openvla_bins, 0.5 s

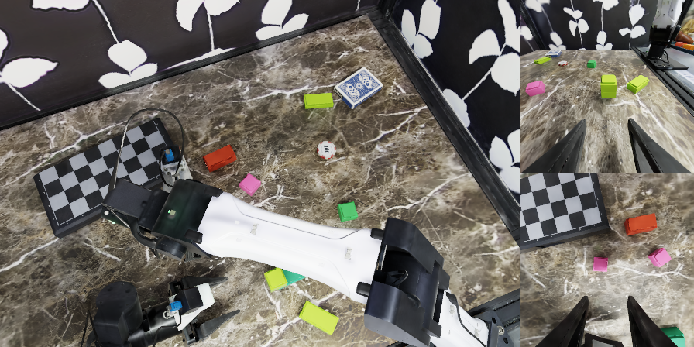R -122 69 682, -11 -1 99, 96 -25 11, 50. L -60 216 679, 90 -24 37, 38 84 -38, 55. Camera 759, -1 -39 -92

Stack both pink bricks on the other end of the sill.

113 125 144 128 130 132 139 128 128 128 128 128 128 153
